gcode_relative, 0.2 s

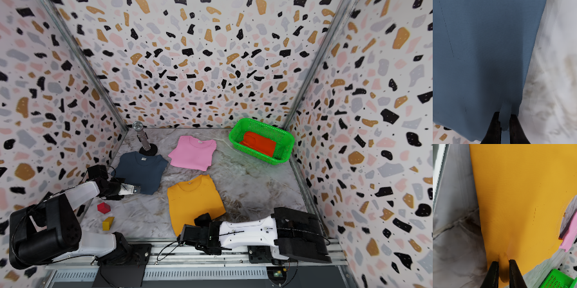R 119 -11 47, 53 21 -82, 74 35 57, 9. L 284 400 29, 41 -3 -91, -91 7 -42, 9. Camera -56 -59 798, 64 -2 -77, -1 -100 1

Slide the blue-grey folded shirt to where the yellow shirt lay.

T1 G91 G1 X4.9 Y1.8 Z17.5 A3.1 B-7.4 C-0.5 S0.0
T2 G91 G1 X0.0 Y0.0 Z0.0 A0.0 B0.0 C0.0 S0.0
